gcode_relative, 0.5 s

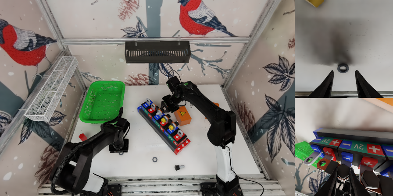R 406 -34 149, 9 43 -90, -79 -52 -33, 24. L 207 221 29, 1 0 -100, 1 -100 0, 46. Camera -111 72 887, 64 -1 -77, -2 -100 0

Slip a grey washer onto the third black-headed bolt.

T1 G91 G1 X0.0 Y0.0 Z0.0 A0.0 B0.0 C0.0 S0.0
T2 G91 G1 X0.1 Y0.0 Z-6.9 A0.0 B0.0 C0.0 S46.5
